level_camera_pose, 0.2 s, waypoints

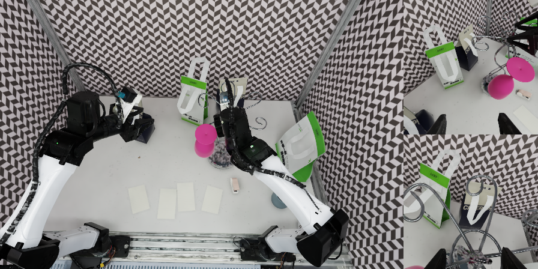R 109 617 504, 0 35 94, 96 -27 11, 52. L -158 569 443, 69 39 61, 65 4 -76, 54. Camera 970, 2 83 55, 100 -3 0
R527654376500535594596473511052 L461642361569539561565504424054

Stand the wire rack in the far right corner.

R527656377498535593596473512040
